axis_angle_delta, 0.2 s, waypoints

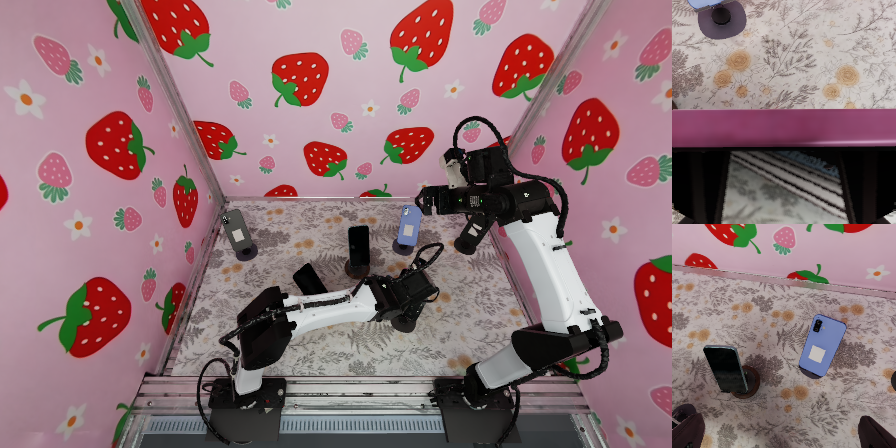R 380 -187 385, 67 26 -69, 24 -96 -13, 95. L 223 -129 160, 49 -39 -78, -59 -81 3, 71. Camera -114 70 888, 63 0 -77, 0 -100 0

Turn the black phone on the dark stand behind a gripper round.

right position: -4.3 0.7 2.6; rotation: 0.30 -0.15 0.94 11.6; gripper: 9.6
left position: -0.2 0.2 4.5; rotation: -0.61 -0.10 -0.78 14.7; gripper: 6.0
